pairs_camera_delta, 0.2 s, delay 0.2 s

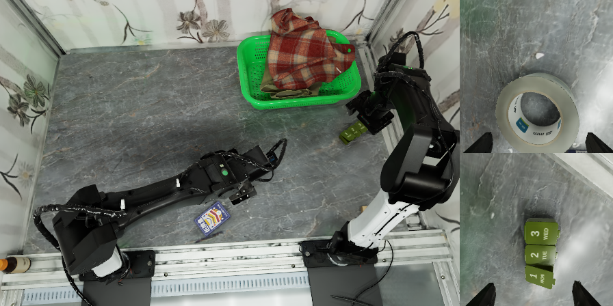R 395 -96 868, 6 28 96, 58 77 -26, 69. L 21 60 797, 14 0 99, 44 90 -6, 85. Camera 865, -1 -36 -93

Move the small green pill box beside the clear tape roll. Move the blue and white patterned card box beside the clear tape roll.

R: position x=+3 y=+6 z=-2 rotation rx=-2.2 ry=+1.1 rz=+1.8 grip=+1 | L: position x=-48 y=+63 z=-14 rotation rx=-11.9 ry=-4.2 rz=-6.8 grip=+1
